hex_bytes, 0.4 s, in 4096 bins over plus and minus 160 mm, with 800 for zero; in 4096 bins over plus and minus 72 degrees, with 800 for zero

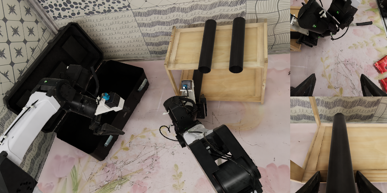R -71 829 540, 21 43 88, 97 -2 -22, 63. L -281 660 389, 69 71 -15, -20 -1 -98, 76. Camera 866, -25 79 56, 95 30 0

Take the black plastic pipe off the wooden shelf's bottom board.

7EE8018048087F57F9C91800800800800800800318
